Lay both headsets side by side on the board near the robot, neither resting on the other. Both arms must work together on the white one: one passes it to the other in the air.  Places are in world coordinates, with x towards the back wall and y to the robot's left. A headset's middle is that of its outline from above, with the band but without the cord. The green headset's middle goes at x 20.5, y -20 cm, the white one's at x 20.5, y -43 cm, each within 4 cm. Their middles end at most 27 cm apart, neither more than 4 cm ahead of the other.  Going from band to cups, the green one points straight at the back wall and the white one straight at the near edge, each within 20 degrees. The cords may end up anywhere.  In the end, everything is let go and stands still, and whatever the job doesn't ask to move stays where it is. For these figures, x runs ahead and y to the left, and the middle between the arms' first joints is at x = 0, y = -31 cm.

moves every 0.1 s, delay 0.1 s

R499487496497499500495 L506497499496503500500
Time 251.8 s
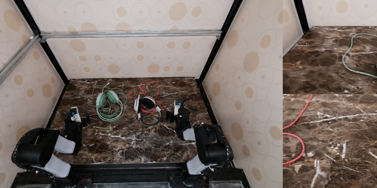C551 R559703380495545589600498506094 L403693370472516595596511527094

R497473491494499500495 L512494497491506500500
R481464487490498499490 L521487496485510499494
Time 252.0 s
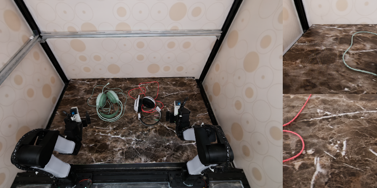C551 R559702378495549587600498507090 L403692369472519594596512526094

R465464486487497499492 L529486496480514499494
R446486479480496499490 L534494495473516499493
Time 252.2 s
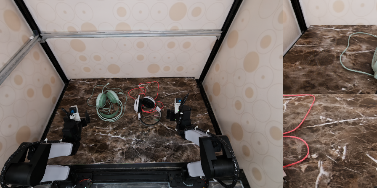C551 R553691378492548588599498510083 L407685369477521595597511521089

R443506473474498497494 L535506490467517499500
R441515472473501496490 L535513486464517499495
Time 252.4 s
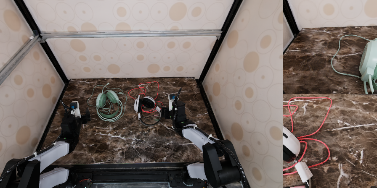C551 R544689376488554583599499515079 L410681370483527595598512514086

R440515474474502495493 L535511483464517499500
R440516475475503495490 L535505481466517499494
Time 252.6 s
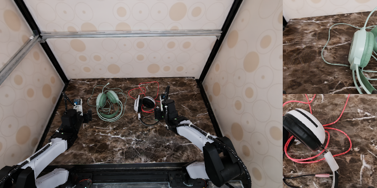C551 R529690372485566573598500521071 L417682369492546589599514502083

R441514476476504495493 L534499480468517498495
R447512478479505495492 L533498480469517498494
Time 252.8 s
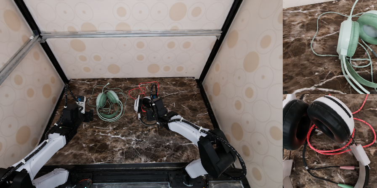C551 R519691370484573567597501523066 L421680369498554584599513494079

R452510480481504495495 L533499479469517499500
R467508482485504495495 L532498478471517499495
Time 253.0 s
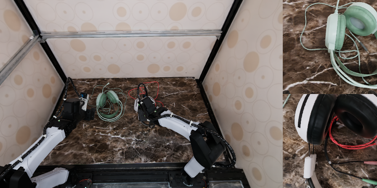C551 R508693367484579559597502523062 L426678368504565576598510486076

R478507485488504495500 L529496478473516499500
R493505489492504496500 L522497479478513499500
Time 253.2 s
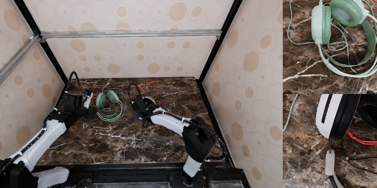C551 R501694365485583554597502523059 L431677367510574566597507477073

R501503492495504496500 L518498481482510499500
R505502495497503497500 L512500484488507500500
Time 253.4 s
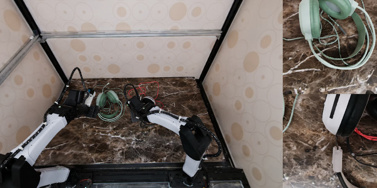C551 R499694364487585551598502522058 L434677366514580558596504471072

R503500497498502497500 L508500488493505500500
R501499498 L505498492496504499500
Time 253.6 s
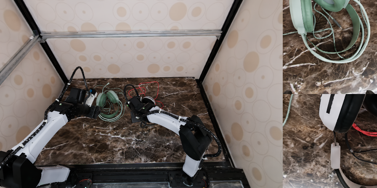C551 R500695363488586549598502520058 L435677364515583553595503469072

L504496495498503499500
L504495497499503499500
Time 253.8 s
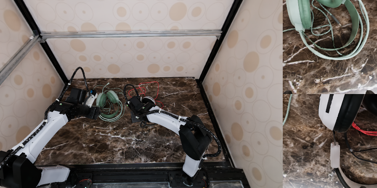C551 R500695363489586549598502520058 L435678363516584551595502468072

L503494498
L503494499
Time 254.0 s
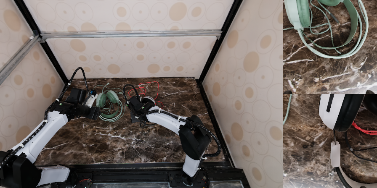C551 R500695363490587549598501520058 L436678362516585550594502467072

L502496500
L501498500
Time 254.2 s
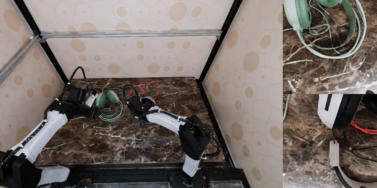C551 R500695363490587549598500519058 L436677362517585550594501466072

hold
hold
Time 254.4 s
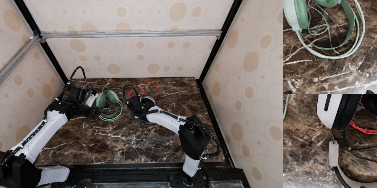C551 R500695363491587549598500519058 L436677362518585550594501465072

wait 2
R500509505
R500518510
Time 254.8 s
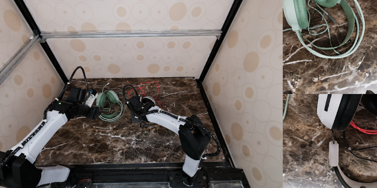C551 R500695363491587549598500519058 L436677362518585550594501465072

R501531516501501501500
R502541520
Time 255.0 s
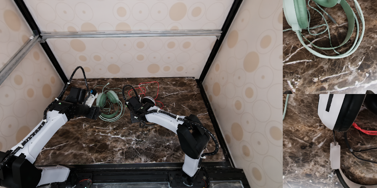C551 R499697364491587549598500519058 L436677362518585550594501465072

R504542521
R502539522
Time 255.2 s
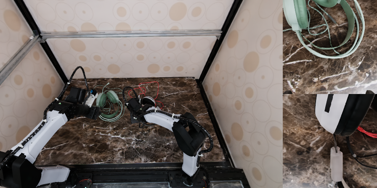C551 R499704366492587549598499518058 L436677362518585550594501465072

R499528519
R498522515
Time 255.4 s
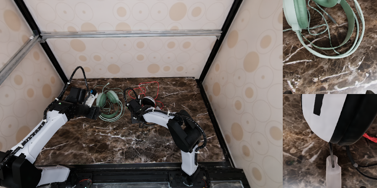C551 R500710370493587549598498517058 L436677362518585550594501465072

R499517511
R501514508
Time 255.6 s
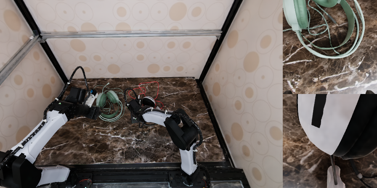C551 R499712372493586550598499517058 L436677362518585550594501465072

R502511504
R503508502
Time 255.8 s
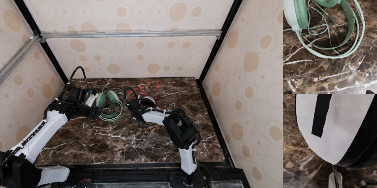C551 R498714373492586550598499518058 L436677362518585550594501465072

R503506500
R504507499
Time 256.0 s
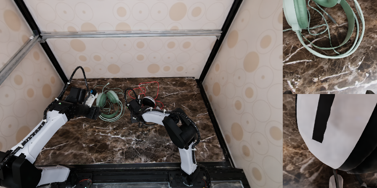C551 R498714373492586551598499518058 L436677362518585550594501465072

R504507499
R504506499
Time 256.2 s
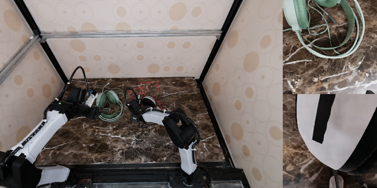C551 R498714373491586551598500518058 L436677362518585550594501465072

R502503499
R500502499
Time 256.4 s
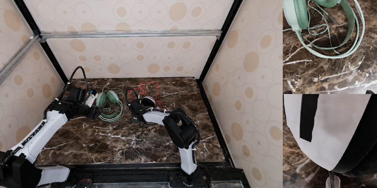C551 R499715373491586550598500518058 L436677362518585550594501465072

hold
hold
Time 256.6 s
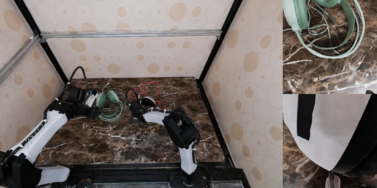C551 R499715373490586550598500519058 L436677362518585550594501465072

hold
hold
R501500500499501499460
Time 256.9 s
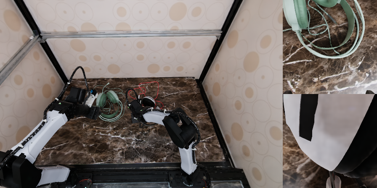C551 R499715373490586550598501519058 L436677362518585550594501465072

R501500500499501499460
R501500500499501500461
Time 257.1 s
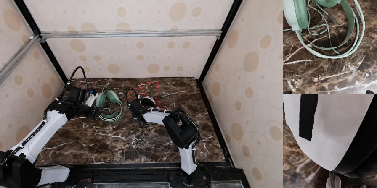C551 R499716373490586549598500519029 L436677362518585550594501465072

R500499500500501500480
R500498501500501500485
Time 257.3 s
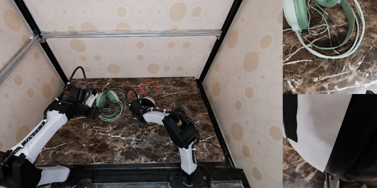C551 R499716373490587549598500519015 L436677362518585550594501465072

R500498501500501500485
R500498501500501500485
